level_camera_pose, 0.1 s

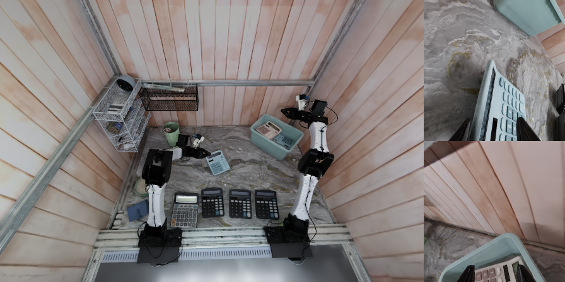R 458 638 764, -59 30 75, 78 44 43, 38. L -26 827 570, 90 40 17, 42 -68 -60, 41. Camera 893, 0 78 63, 100 0 0
R614659441441530575578544543038 L493707392590540517542432440041

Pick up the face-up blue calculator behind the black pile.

R614659441441531575578544543038 L493714392588544517545431444042
